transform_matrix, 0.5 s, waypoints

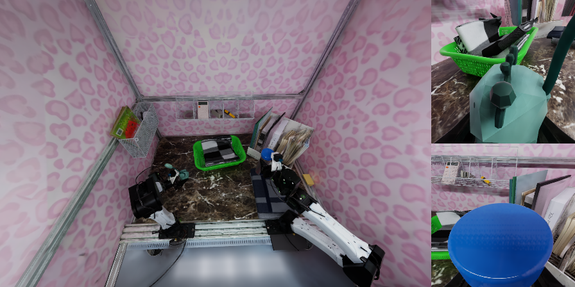R 279 -208 276, 98 15 -16, 15 -99 0, 56. L 302 283 81, 56 -81 -18, -83 -56 -6, 62. Camera -108 66 898, 64 0 -77, -3 -100 -2
right matrix: 0.158 0.152 0.976 0.279 0.021 -0.988 0.151 -0.208 0.987 -0.004 -0.160 0.276; gripper: 0.056
left matrix: 0.052 -0.827 0.559 0.302 -0.187 -0.558 -0.808 0.283 0.981 -0.063 -0.184 0.081; gripper: 0.062

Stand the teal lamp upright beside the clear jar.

right matrix: 0.159 0.341 0.927 0.248 0.068 -0.940 0.334 -0.147 0.985 0.010 -0.173 0.263; gripper: 0.049
left matrix: 0.082 -0.904 0.421 0.246 -0.144 -0.428 -0.892 0.230 0.986 0.012 -0.165 0.072; gripper: 0.055
